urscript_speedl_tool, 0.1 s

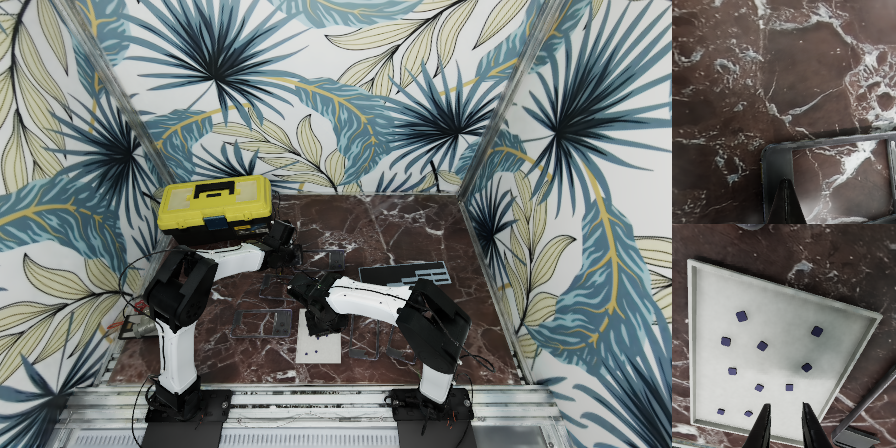R -27 835 288, -4 100 2, 96 3 26, 21. L -132 859 543, 27 83 49, 96 -29 -4, 0. Camera 878, 0 78 62, 100 0 0

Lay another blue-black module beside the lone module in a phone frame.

speedl(in_tool([-0.005, 0.003, 0.014, -0.04, -0.04, -0.01]), a=5) # right
rq_move(197) # right
speedl(in_tool([-0.003, -0.002, -0.002, 0.00, 0.00, 0.00]), a=5) # left
rq_move(255) # left
